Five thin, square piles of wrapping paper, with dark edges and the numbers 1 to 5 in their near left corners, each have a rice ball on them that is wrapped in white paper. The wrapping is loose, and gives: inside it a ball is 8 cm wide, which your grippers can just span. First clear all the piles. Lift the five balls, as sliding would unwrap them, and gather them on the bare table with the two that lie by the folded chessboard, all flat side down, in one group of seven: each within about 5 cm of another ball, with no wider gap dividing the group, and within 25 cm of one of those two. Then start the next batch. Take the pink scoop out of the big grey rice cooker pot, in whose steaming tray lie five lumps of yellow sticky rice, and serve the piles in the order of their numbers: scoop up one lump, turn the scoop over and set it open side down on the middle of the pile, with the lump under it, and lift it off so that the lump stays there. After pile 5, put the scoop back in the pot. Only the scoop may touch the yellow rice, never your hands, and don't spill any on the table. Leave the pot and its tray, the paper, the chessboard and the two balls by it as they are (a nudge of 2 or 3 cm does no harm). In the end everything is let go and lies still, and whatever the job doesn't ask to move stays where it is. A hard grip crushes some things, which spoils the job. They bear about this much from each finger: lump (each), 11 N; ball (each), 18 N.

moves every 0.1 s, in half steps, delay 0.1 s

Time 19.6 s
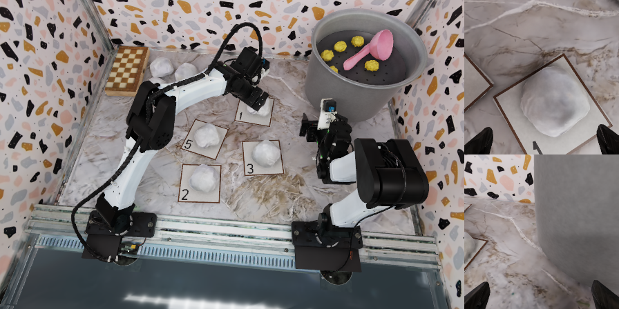C563 R570687384504526596600493498093 L519694405536584541575500434091

L532484497505506493500
L530486497503506494500
L522488498503504494500
L510492503
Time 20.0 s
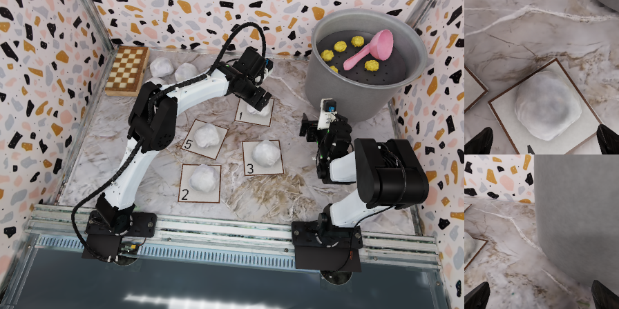C563 R570687384504526596600493498093 L522693405538583541573500432091

L503496506
L498498504
hold
hold
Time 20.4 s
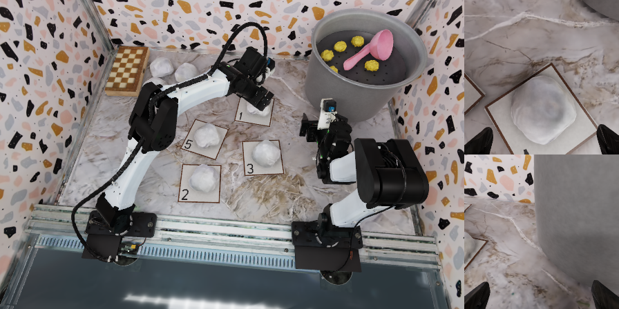C563 R570687384504526596600493498093 L523692405540582541573499431091

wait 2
L498502498
L498502498
L498502498
L498502498
L498502498
L507522507502500500500
L514542515504500498500
L516564518
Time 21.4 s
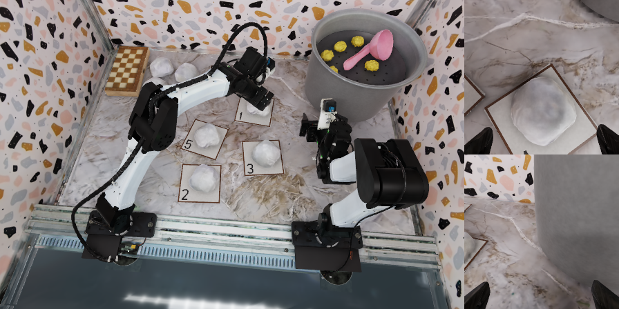C563 R570687384504526596600493498093 L524692405541581542573499431091

L514582517
L511578513498500502500
L509562511
L509540511
